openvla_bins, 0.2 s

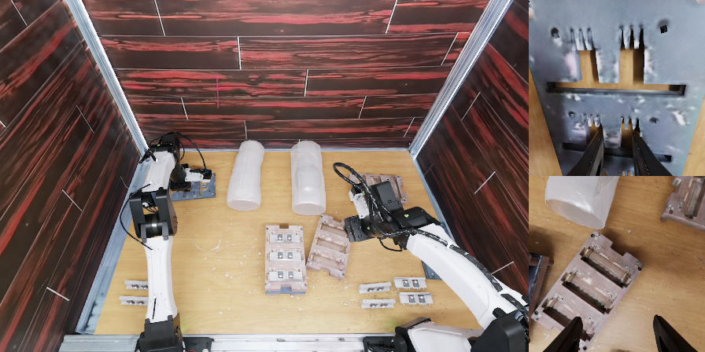R 270 147 825, -11 19 97, 97 -21 15, 62. L -298 43 1093, 9 48 87, 11 87 -49, 23. Camera 890, -1 -63 -78

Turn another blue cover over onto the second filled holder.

128 128 128 128 128 128 178 128 127 128 129 128 128 0
